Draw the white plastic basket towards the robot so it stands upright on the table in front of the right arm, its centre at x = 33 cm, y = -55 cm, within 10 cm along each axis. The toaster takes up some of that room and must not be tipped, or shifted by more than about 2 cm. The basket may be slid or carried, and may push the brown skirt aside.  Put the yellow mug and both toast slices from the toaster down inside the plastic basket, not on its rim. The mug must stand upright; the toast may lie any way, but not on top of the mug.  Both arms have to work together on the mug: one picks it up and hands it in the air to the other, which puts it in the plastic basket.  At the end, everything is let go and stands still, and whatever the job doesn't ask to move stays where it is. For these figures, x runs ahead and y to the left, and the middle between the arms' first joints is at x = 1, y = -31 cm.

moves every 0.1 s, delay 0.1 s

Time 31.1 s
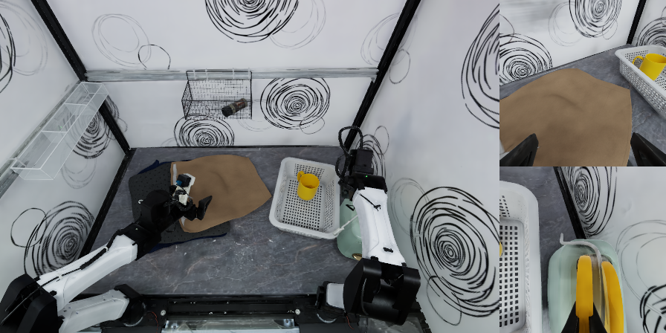C550 R597668362550575544587461469006 L456672361547533582587500450090

R488463505
R476462505501499499495
R465469503501498498495
R451497498500496496495
R445518496501495495495
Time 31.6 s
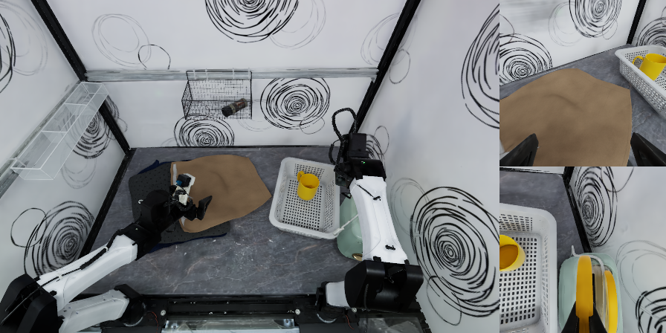C550 R584655367546572552589462474005 L456672361547533582587500450090

R449538495500497491495
R457543496502500489495
R471543502503504486495
R480546506503506484495
R486552508501508482495
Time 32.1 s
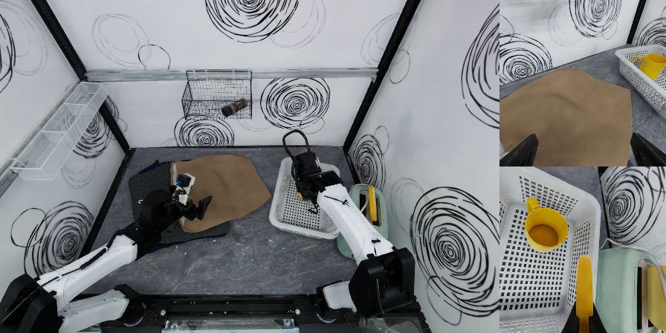C550 R562676366548571551586450487006 L456672361547533582587500450090

R488555507499509481495
R491548507501508482495
R494542506502508484495
R501532502504506488495
R504525501506505492495
